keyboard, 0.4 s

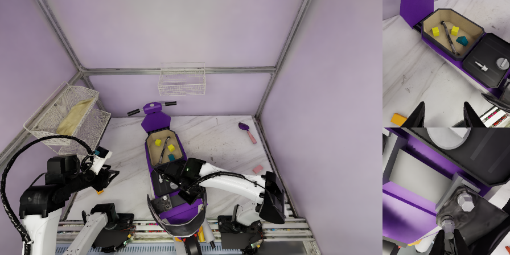R -3 716 223, 1 100 1, 61 -1 80, 12. L -330 595 286, 36 69 63, 87 1 -50, 41. Camera 869, -1 76 65, 100 1 0

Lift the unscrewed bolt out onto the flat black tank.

R> d1 q28 l1 x12
